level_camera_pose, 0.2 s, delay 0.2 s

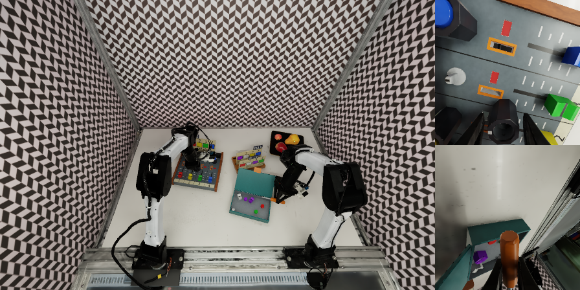R 267 796 342, -36 81 -47, 12 -46 -88, 15. L -107 816 529, 21 98 2, 8 0 -100, 42. Camera 879, 0 77 64, 100 0 0
R567699336464581453512454412015 L473704382521598502508500400042

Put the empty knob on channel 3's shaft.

R567699336464581453512454412000 L473701382521598502508500400000
